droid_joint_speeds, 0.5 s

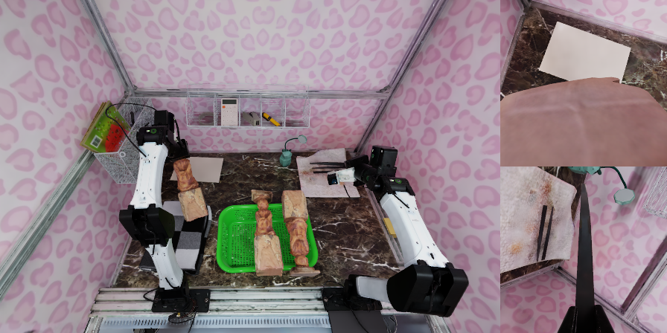R joints -7 75 72 -32 -9 -112, 399 -322 281, 82 6 -57, 53 31 79, 15. L joints 4 112 129 -77 -1 -13, 456 334 281, 50 5 -87, 26 -96 9, 52. Camera -119 52 889, 65 0 -76, -1 -100 -1

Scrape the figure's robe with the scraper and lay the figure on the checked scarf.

[-0.01, 0.00, 0.00, -0.01, -0.01, 0.00, 1.00, 0.07, -0.24, -0.36, -0.17, 0.29, 0.72, 0.85]
